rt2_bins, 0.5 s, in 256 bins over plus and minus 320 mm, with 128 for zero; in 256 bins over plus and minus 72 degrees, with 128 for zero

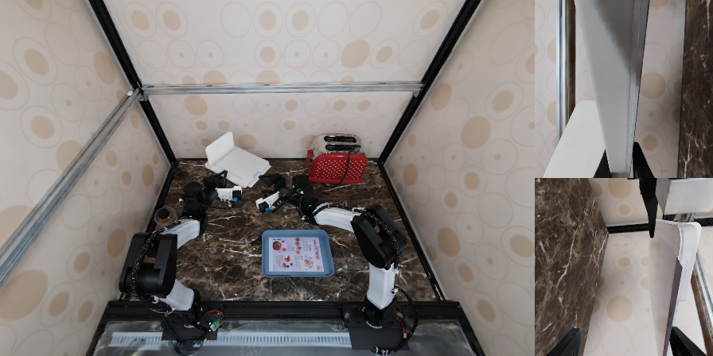R 424 68 189, 56 81 -17, 17 9 98, 74. L 448 221 223, 91 -41 -5, -7 -3 -100, 14. Camera -125 48 884, 64 1 -76, 0 -100 0

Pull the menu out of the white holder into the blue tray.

0 129 128 131 129 126 128 52 128 128 128 128 128 128 255
